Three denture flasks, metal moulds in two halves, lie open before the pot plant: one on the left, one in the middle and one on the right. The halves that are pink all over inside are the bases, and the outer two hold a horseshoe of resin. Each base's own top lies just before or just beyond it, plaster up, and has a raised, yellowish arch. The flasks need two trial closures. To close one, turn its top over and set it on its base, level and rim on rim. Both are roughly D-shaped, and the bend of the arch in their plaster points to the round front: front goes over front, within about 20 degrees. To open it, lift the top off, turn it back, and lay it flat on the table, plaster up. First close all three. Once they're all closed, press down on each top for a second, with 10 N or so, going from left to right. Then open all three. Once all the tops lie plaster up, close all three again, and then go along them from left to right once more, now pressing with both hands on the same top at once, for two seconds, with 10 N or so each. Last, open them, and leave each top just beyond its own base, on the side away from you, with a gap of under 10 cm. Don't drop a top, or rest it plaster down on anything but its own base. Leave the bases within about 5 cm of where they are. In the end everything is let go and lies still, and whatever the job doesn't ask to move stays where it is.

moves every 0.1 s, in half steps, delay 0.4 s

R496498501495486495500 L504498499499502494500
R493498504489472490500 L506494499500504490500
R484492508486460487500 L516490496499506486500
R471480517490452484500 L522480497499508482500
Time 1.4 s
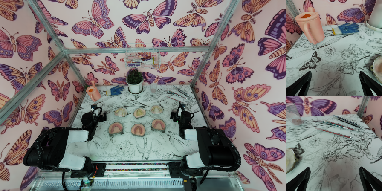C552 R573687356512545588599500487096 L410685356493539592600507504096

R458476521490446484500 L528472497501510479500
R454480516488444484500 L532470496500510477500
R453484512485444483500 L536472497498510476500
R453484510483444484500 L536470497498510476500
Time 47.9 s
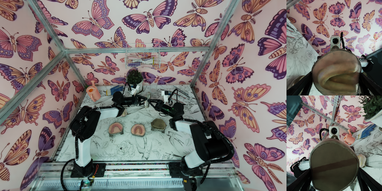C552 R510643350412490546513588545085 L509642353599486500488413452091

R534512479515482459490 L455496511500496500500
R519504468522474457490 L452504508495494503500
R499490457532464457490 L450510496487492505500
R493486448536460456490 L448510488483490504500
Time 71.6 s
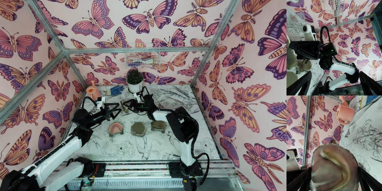C552 R467662353403514519518596521089 L466631332584495553509403477095

R519362493521514542490 L487544524
R516362496524512539490 L490530517
R512356497530508536490 L493504506507502496500
R509356496535506532490 L498488499509502496500
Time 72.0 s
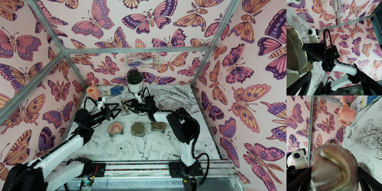C552 R469660353403510522514598516089 L465636334584495553509403477095

R509362494533506533490 L502500501507502496500
R508366492533508531490 L508514506
R508368492531508531490 L511524510
R508376492530506530490 L510520508
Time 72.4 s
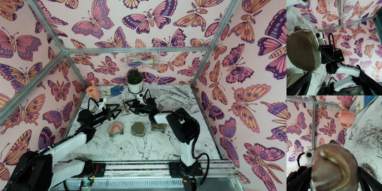C552 R470660353404506527509599510089 L464641337584496554509403478095

R508390492528504528490 L509510504
R508402492525504525490 L511504503
R506408492526504522490 L512500507
R506410492526504520490 L515502509
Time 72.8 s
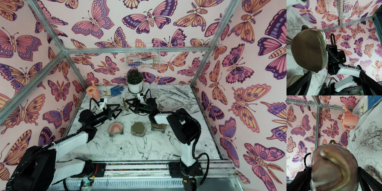C552 R470656354405501530505599511089 L465643338585495553508403477095

R506410490527502518490 L513500511
R506414490525502518490 L509496510
R504428493522502515490 L502494510
R503452497517502510490 L500492510
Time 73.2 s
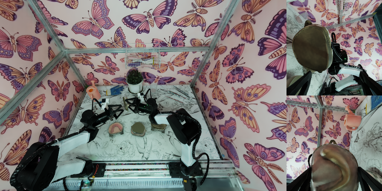C552 R471654354405499531502599511089 L467644338586494552508403476095

R500480500508500506490 L498492509
R501496504 L500492508
R499500504 L500492508
R499504504 L500492508
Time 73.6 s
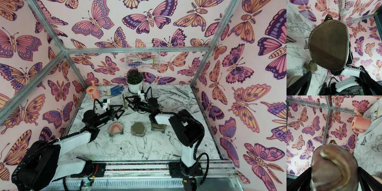C552 R471644353406490531496598520089 L469645338585495552508403477095

R499506504 L500492506
R499506504 L501492504
R499506504 L500494502
R499506504
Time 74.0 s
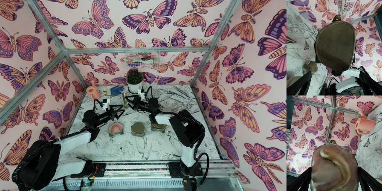C552 R471642352406487531494597523089 L469645338585494552508403477095

R499506504
R499506504
R499508502
R499510502
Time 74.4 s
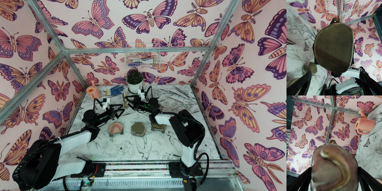C552 R471642352406487531493597523089 L469644339585493553508403475095

R499510502
R499510502
R498508500
R498506500
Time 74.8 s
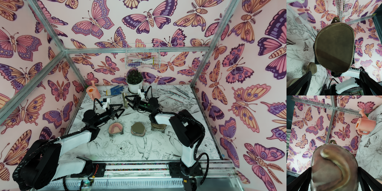C552 R471641352406486531493597523089 L469644339585493553507403475095

hold
hold
hold
hold
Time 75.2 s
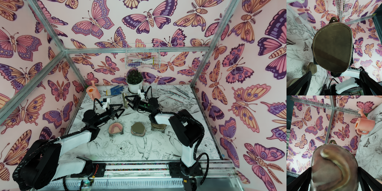C552 R471642353406487531494597522089 L469644339585493553507403475095

L511500503
L524502506499502502500
L526500512
L519500518
L501504529
L492508533499494502500
L490510527
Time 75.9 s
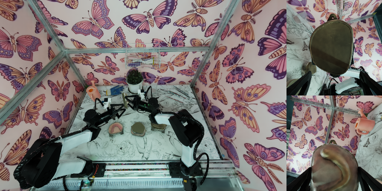C552 R471643353406487531494597522089 L471644339585493551507403475095

L487504524
L485500522
L483496523
L486500518
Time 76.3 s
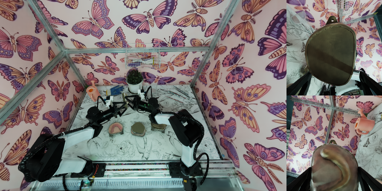C552 R471643353406487531494597522089 L473644343586494551507403476095

L489502515
L491502515
L491500515
L492502510
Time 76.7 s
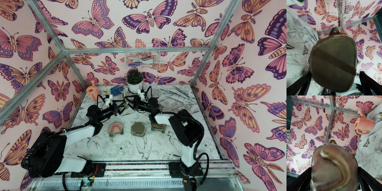C552 R471643353406487531494597522089 L471643347584494554508403476095

L495504505
L496508501
L496506499
L494506500
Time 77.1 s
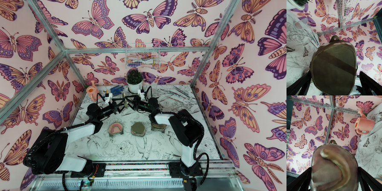C552 R471643353406487531494597522089 L471643349584493554508403476095

L494506500
L496506499
L500504498
L500504500
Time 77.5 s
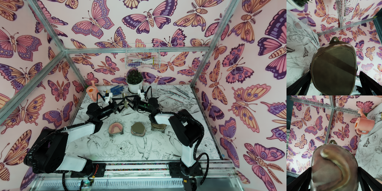C552 R471643353406487531494597522089 L470643350584493554508403476095

hold
hold
hold
L500500500500500500465
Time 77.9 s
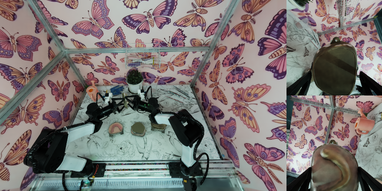C552 R471643353406487531494597522089 L470643350584494553508403476095

L500500500500500500465
L500498500500500500478
L500500500500500500478
L500500500500500500478
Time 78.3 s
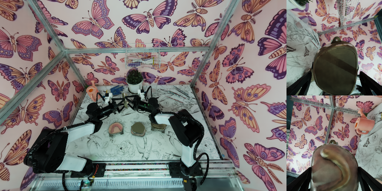C552 R471643353406487531494597522089 L470644350585494553508403476089

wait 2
R502500501500502500514
R504500501500502500508
R512500505500502500507 L484500496501502504490
R518502508 L471496491503504505490
R525502508 L459500485509512518490
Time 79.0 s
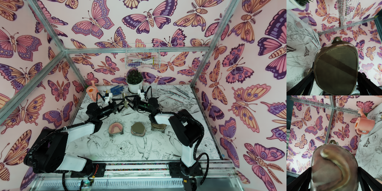C552 R471643353406487531494597522089 L470644350585494553508403476083

R536500514 L454502483513516528490
R545504514 L459498475521524534490
R545514507492500494500 L473476466534534537490
R550514504490498492500 L479472458540540537490
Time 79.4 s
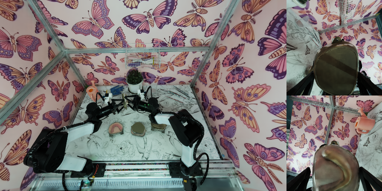C552 R471642353406487530493597522095 L468645349586497551510403477083

R558514500490498492500 L476480454539542540490
R562518499487498491500 L477496448534542539490
R562522499485498491500 L476508444530544538490
R561520497483496492500 L478518437526544537490
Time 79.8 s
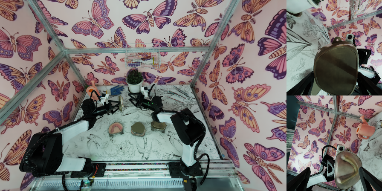C552 R477639357407483533492596527095 L459651349588512545525406477083

R559520496482496492500 L478528437521544536490
R559518496482496492500 L479532433517544535490
R557520496481496490500 L478530436519542534490
R557520496479496491500 L477526440519540534490
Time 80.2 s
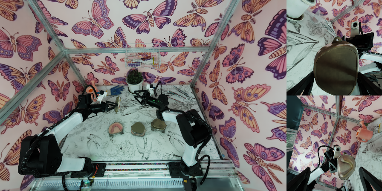C552 R487635359408482534492595530095 L453652347590527535541418459083

R557522498477496491500 L475526442519538534490
R555524498475496492500 L474524447517538535490
R555524498475496492500 L475524451517536535490
R553522499475496492500 L476524454515536535490
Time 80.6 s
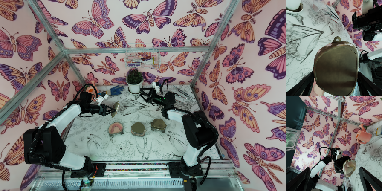C552 R497631361408481534493594533095 L449658341587544521548432445083

R553516499476496494500 L478526454515534533490
R554512501478496495500 L479526456515534533490
R554506503478496495500 L479526458515534535490
R554500503481496497500 L479526456513532536490
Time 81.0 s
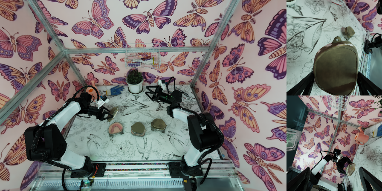C552 R507628362408483535494594532095 L444664336579560512550449430083

R554496501481496497500 L482526451513532536490
R551496499479496497500 L483524449513532536490
R549498500479496497500 L484520452513530534490
R534506498479496499500 L489510464510522524490
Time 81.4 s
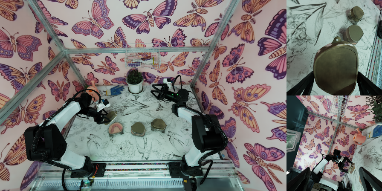C552 R516626364408484536496595531095 L438671333566575507548466419083

R529510499479496499500 L490510468510522524490
R524510498479496499500 L490510469510520524490
R525508500481496499500 L494510468510520522490
R523508500482498501500 L495506470509518520490
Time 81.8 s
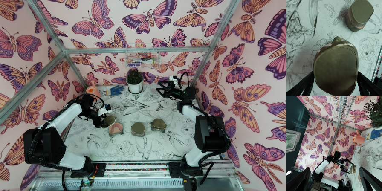C552 R525622365408485536497595532095 L435676328551586504540480411083

R519512501480498501500 L494504475509516520490
R517514502480498501500 L496502476509516520490
R515516502482498501500 L499500478506512515490
R515516502482500501500 L499498480505510513490
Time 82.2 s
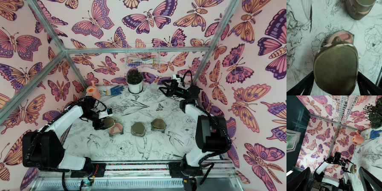C552 R529620366408486536498595531095 L433679326540592504533490406083

R517516502482500501500 L499496482505510511490
R515518502482500501500 L501494481502508510490
R511518503482500501500 L503492481501506504490
R505520503482500502500 L504492483
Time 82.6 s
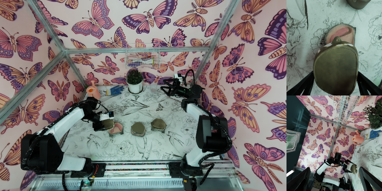C552 R531618366407487536498595530095 L431681325531595506526497404083

R502520501482498502500 L504492483
R503522503482500502500 L506492482
R503522503482500502500 L506492482
R503522503482500502500 L506492482
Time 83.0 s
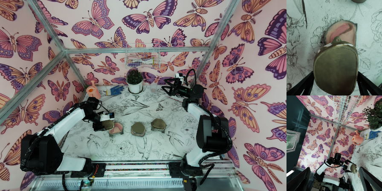C552 R533618366408487536498595530095 L431681325527596506523500403083

R503522503484500502500 L504496484
R502520501488500501500 L503500489
R502516500492500500500 L502502493
R500510500 L501502498
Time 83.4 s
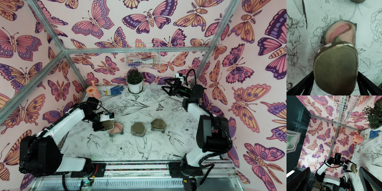C552 R533618366407487536498596529095 L431680325527596507522501403083

hold
hold
hold
hold
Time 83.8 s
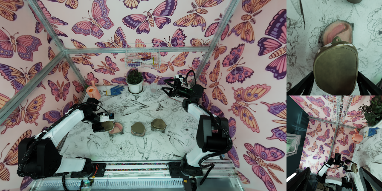C552 R534620366408489536497597523095 L431680323526596506522500402083

hold
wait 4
L524510504500498500490
L545520507
L560528510500496500490
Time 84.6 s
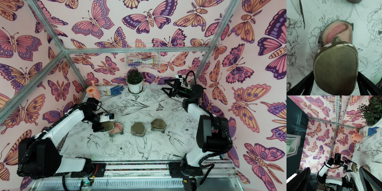C552 R534621366408489537497598522095 L431680323527596506522500402083

L557534514500494500490
L535524518502492501490
L526524520504490501490
L521524519505492503490
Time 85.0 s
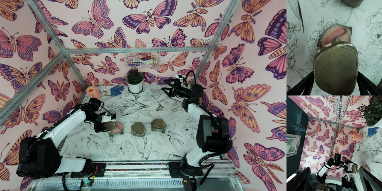C552 R534621366408489537497597522095 L436681323527596505521500402083

L518522516503494503490
L510524514503496503490
L500524515505496503490
L497526513505498503490
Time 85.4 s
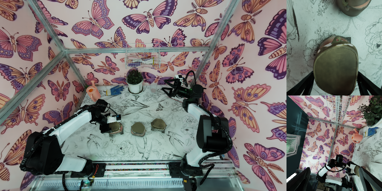C552 R534620366408489537497597522095 L442685323528596505523498403083

L497526511
L497522513503498505490
L497520513505498505490
L497522513505500505490
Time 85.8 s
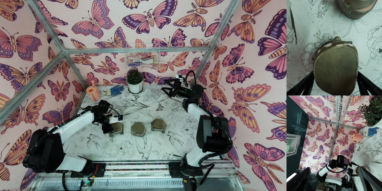C552 R534620366408489536497597523095 L445688323528596505525497403083

L495522514505500505490
L495520514505500505490
L495516514503500505490
L495514514503500505490
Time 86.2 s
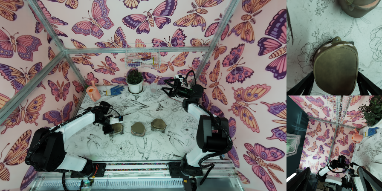C552 R534620366408489536497597523095 L445691323528596505525497403083

L495512514503500505490
L495510512505500505490
L495510512505500505490
L497508511505500505490
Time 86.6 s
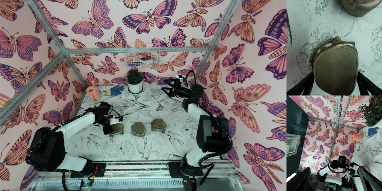C552 R534620366408489536497597523095 L445692323528596505525497403083

L496508509
L496506507
L495504505
L495502505
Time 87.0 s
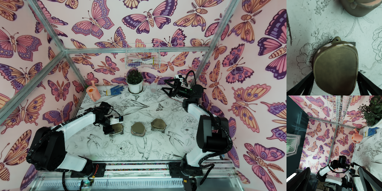C552 R534620366408489536497597523095 L445692323528596505525498403083

L496500501
L496500499
L497500497
L497500497
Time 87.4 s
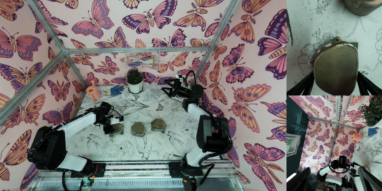C552 R534620366408489536497597523095 L445693325527596507525500403083

L497500497
L497500497
L499500496
L499500496
L499500496
L499500496
hold
L500498498498500500514
L500498498500500500513
L500494498500500500512
L501488498
